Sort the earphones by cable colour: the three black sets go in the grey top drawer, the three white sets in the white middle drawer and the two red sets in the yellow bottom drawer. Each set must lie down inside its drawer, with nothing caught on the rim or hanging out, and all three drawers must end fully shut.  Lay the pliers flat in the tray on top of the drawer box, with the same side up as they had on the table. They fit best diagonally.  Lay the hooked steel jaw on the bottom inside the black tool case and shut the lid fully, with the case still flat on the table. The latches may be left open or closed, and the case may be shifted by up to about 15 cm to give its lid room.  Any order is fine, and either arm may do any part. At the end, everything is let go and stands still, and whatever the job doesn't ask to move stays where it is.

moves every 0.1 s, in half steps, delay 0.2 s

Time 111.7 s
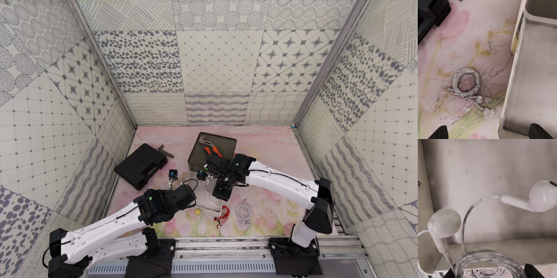C550 R512681326482598509534498594055 L463675321489581557599512502069

R472518511506500506490 L485516543481522497508
R482518505506500506490 L482516543483518497500
R487530501 L485528543483522494500
R489534502 L489538543485528490500
R489532502505500503490 L486544545486526489500
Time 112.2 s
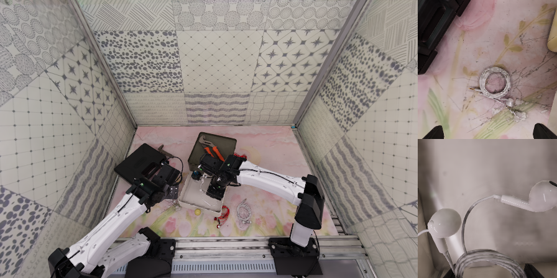C550 R508686328481598509535498594055 L453679328484588544598519498077

R486532503504500505490 L494562536484528485508
R485534505504500505490 L507574530484532480508
R485532505504500505490 L512574526488530478500
R485526505504500505490 L524578518490532475500
R486522503 L536578511491530473500
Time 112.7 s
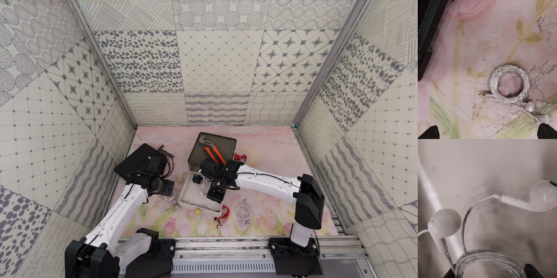C550 R508693328481598510535498594055 L445691332489595529598515487084

R488518504 L541574507494528472500
R489512502 L537546512499520476500
R490508501 L531518518506514480500
R492504502 L527500522511508483500
R493504500 L523500517509504486500
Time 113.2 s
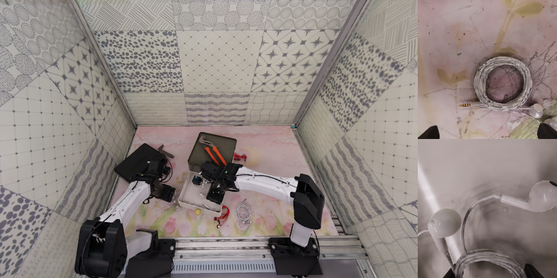C550 R507696328479597510535497594055 L446704331500598520596505474084

R494504498 L519500512506502487500
R496504500 L518502509506502487500
R496504500503500499514 L516502505504502490500
R497504498501500498513 L512502503503500492500
R498502499501500498511 L508498503
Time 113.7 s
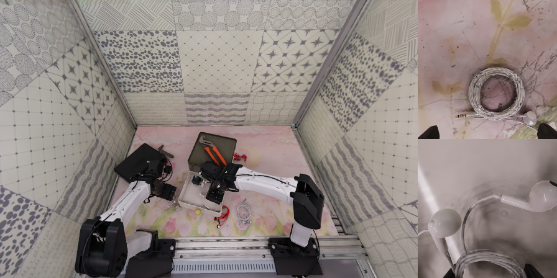C550 R507696328479597511535497594056 L448704333505597523596502472084

L503498502
hold
R501498503
R501482503
R501468503
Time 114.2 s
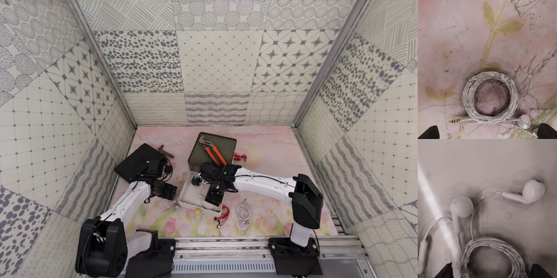C550 R506697328479597511535497594066 L449704333507597524596500472084

R499446502
R499432502
R503432499
R508452495
R511460493
R509462494
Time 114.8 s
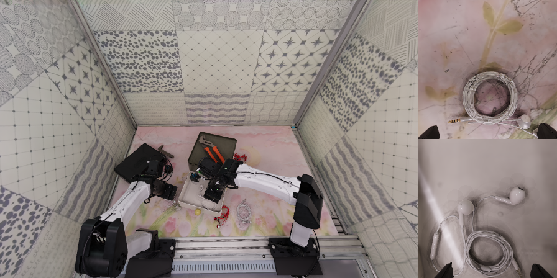C550 R505688329478597511535497594066 L449704333507597524596500472084

R505456496
R504458498
R505464496
R506468494
R505468496
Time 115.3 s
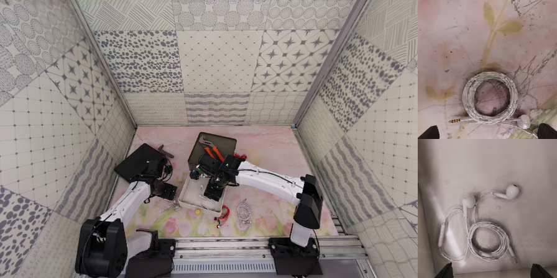C550 R506683328479597511535497594066 L449703333507597524596500472084

R502466497
R504474498
R503480499
R504486498
R501486498
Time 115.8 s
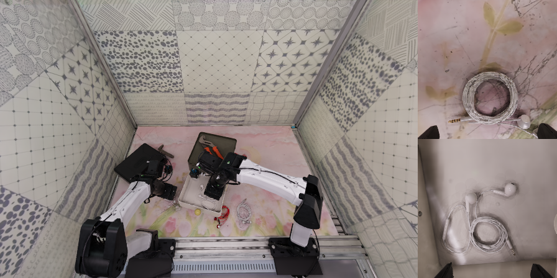C550 R506680328479597511535497594066 L449703333507597524596500472084

R500486500
R500486500
R500490500
R500494500
R501496498
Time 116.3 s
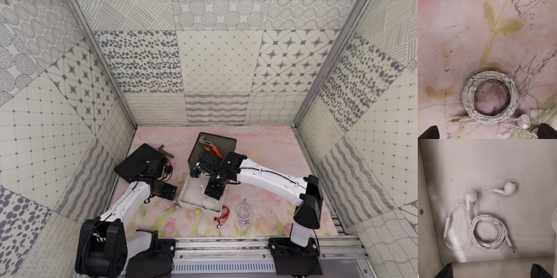C550 R506679328479597511535497594066 L449703333507597524596500472084

R500496500
hold
hold
R526492488502512504500
R553486479502526504500
R564482474504530505500
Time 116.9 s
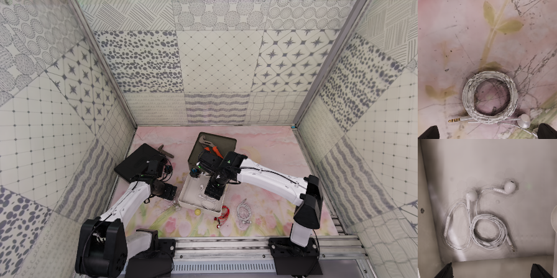C550 R507679328480597511536497593066 L449703333507597524596500472084

R571476474506538509507 L507528504500500500506
R573484475506544509507 L511554509500500500506
R582498471505550508507 L512566510
R584502472505554508500 L511560516
R557502484505542508500 L510532525507502500500
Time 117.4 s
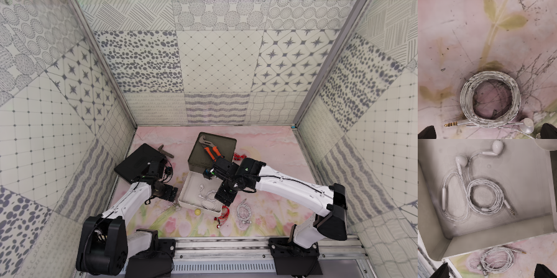C550 R522676321481597517555496584074 L449710331507598521596499473089

R553518487506542506500 L508520529510502499500
R556534486506546506500 L507516523509502501500
R552538485503538502500 L508514514506502499500
R544538490506542506507 L506512509
R533542497508546510507 L507508507
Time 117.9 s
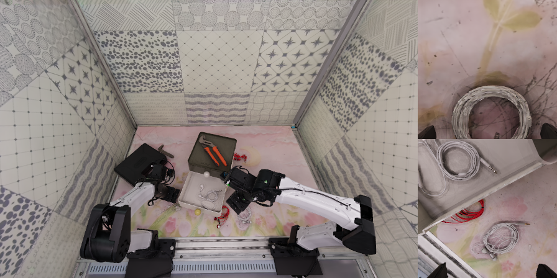C550 R536680316485596523574496567076 L450715334506597523596500473089

R536562495508554510507 L506508506
R535568496508558510500 L505508503
R528574501511558512505 L505508503
R524578503511558512500 L503506502
R514556509511546512500 L503504502
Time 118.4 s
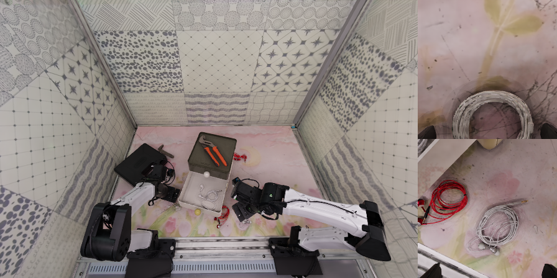C550 R544691312491596528590496544086 L450715334507597524596500473089

R511554509511546512500
R510558511513546513500
R515560507511540509500
R512542507508528505500 L501500498500500500462
R502518511508516505500 L501500498499500502462
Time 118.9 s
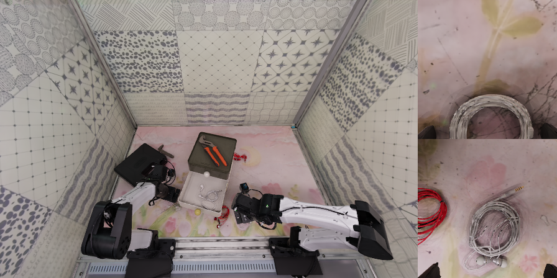C550 R548704311495594533598498519088 L450716335507597524596500473089

R500508512508510503500 L501500498499500502481
R506510509506506499500 L498500499500500500487
R510510506504504498500 L497500501500498500487
R510510506504504498500 L497500501500500500487
R511510505 L498486499
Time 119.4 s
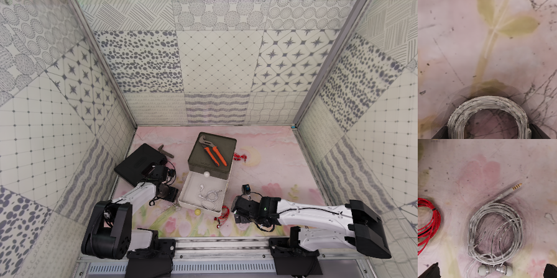C550 R547705312494594535599501513088 L451716335507597524596500472065

R510506504 L498472499
R505502503 L498456499
L498446506
L499446509
L500456504
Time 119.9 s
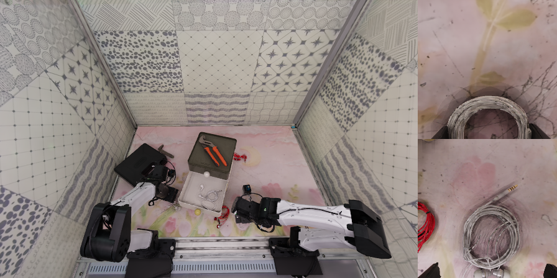C550 R548706312496593536599500512088 L451712334507597523596500472065

L498464499
L500466500
L499464502
L500464504
L498464506
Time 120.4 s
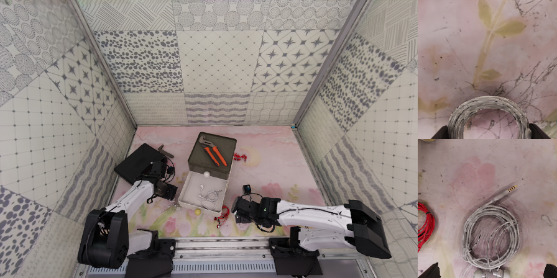C550 R548706312496593536599500512088 L451708334507597523596500472065

L498470506
L498476506
L500480504
L500480507
L499480509
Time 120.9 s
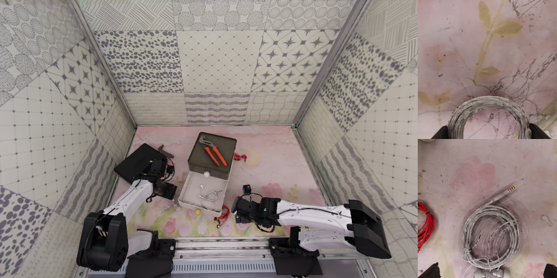C550 R548706312496593536599500512088 L451706334507597522596500472065

L499480509
L501482510
L501490506
hold
hold
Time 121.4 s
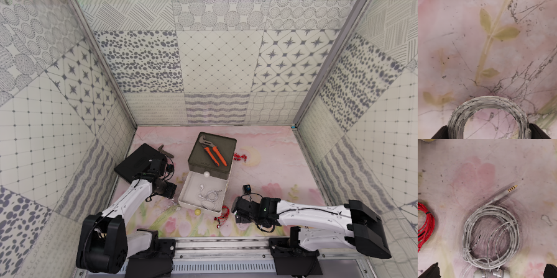C550 R548706312496593536599500512088 L451703335507597524596500472065

hold
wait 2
L485456516504496500490
L471414531508494503490
L474374533512494503490
L485362519512496503490
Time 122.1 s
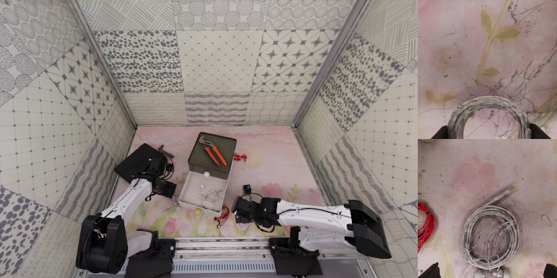C550 R548706312496593536599500512088 L449698337506596526597501474065

L526382486505498503490
L557404465501496503490
L579450453498494503490
L577484454498488503490
L565504461500482504490
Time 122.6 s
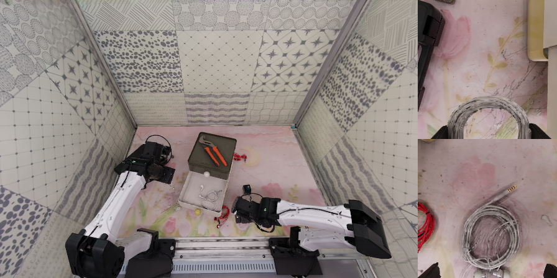C550 R548706312496593536599500512088 L457672340507592538596504472065

L540508478500480504490
L541506483503480502490
L549508486505480503490
L568508482507484504490
L551508490505484503490
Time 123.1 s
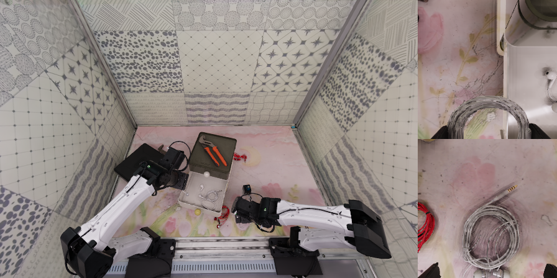C550 R548706312496593536599500512088 L471671333505592539597506475065

L548506495508480503490
L553506495511480502490
L571508488512484503490
L554508494510486504490
L526532500510484504490
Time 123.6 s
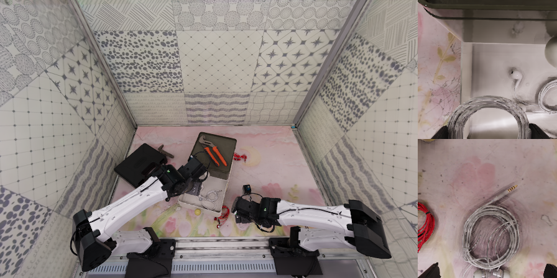C550 R548706312496593536599500512088 L486673327502591541597508477065

L508556503509484501490
L501564503508488503490
L500562500505494503490
L503546507507494500490
L504544509507496500490
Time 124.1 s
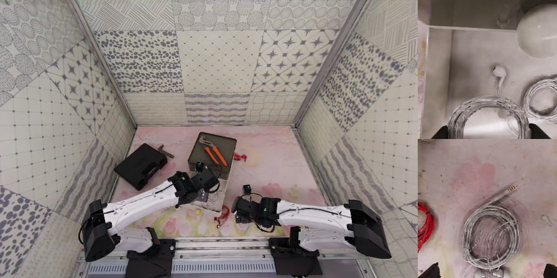C550 R548706312496593536599500512088 L489681325499590543598509483065

L502542508506496502490
L502538508
L500530507
L498524506
L497520505
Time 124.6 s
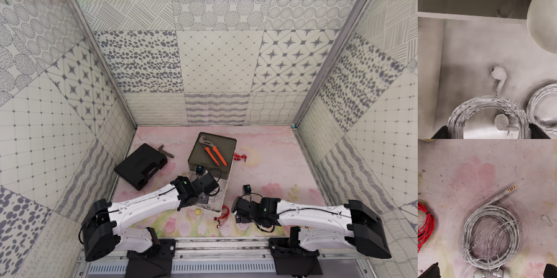C550 R548706312496593536599500512088 L490686325500590544598508484065

L495518504
L493518503501500506490
L493518503501500506490
L493516503501500506514
L496508502501500506511
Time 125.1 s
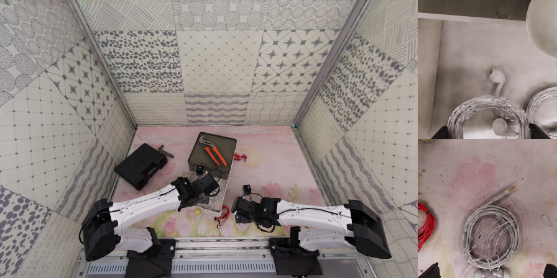C550 R548706312496593536599500512088 L490687326500589545599508485065

L498502503501500503508
hold
hold
hold
L500484500
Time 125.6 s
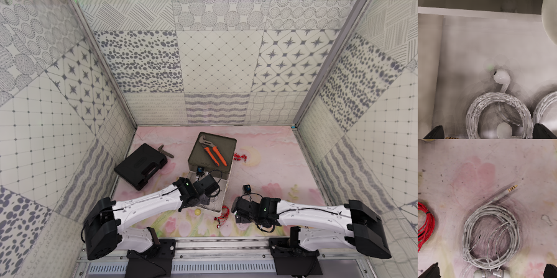C550 R548706312496593536599500512088 L489689326498589545598510485076

L499470497
L499452497
L499438497
L497434493
L492434490
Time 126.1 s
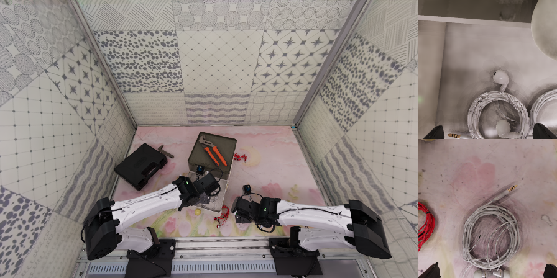C550 R548706312496593536599500512088 L490684327498589545598509485076

L490452489
L489470491
L489484491
L491488492
L494486494
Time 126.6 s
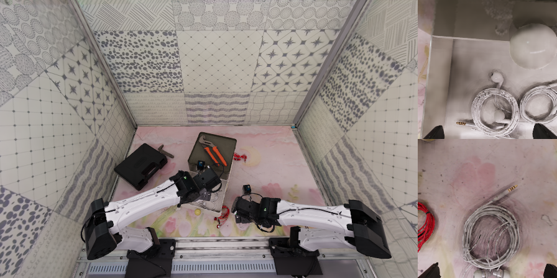C550 R548706312496593536599500512088 L490678326498589545598511484076

L496486495
L498486496
L501488498
L500492500
hold
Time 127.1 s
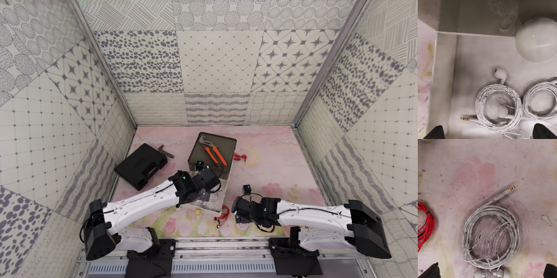C550 R548706312496593536599500512088 L489676326498589545598510485076

hold
hold
R498530506500502500500 L498494473513500494500
R499558513500506500500 L496488443526498488500
R499556513 L494492446525498490500
R491550514 L483498449529494488493
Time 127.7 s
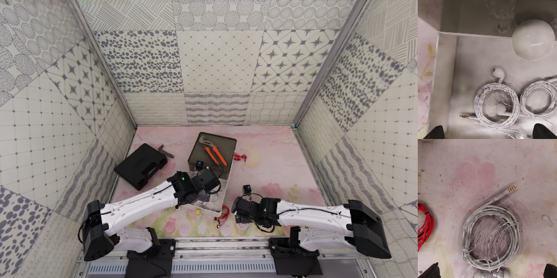C550 R549709312497593536599499511088 L490674321502587549598508483076

R481538514503500507500 L473506452534490488493
R484534514504500505500 L471520437537496486492
R489530510 L471520437541496481495
R489516510 L474536451544494483493
R490508508 L482548458546496487495
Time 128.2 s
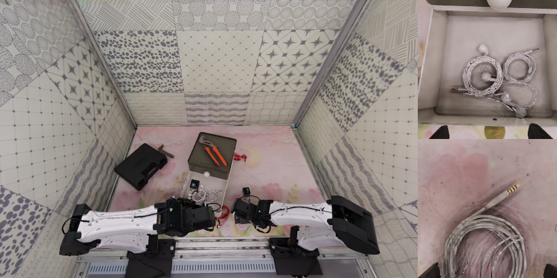C550 R549718314498593536600499509088 L488674305516575565597499477066

R494506506 L488562471546496491492
R498506503 L494566480545496493494
R501506503 L498558489540496492500
R502506501 L498534499528496489500
R502506501 L498512506516496489500
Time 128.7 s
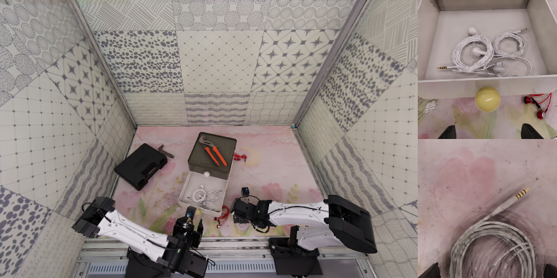C550 R548718314496593537600501509088 L488687295521556580596504472056

L495500511510496492500
L491500511508498498500
R502500501500498500464 L489502510508498503500
R502500501500500500464 L489504510508500505500
R502500501500500500481 L490504508507500507500
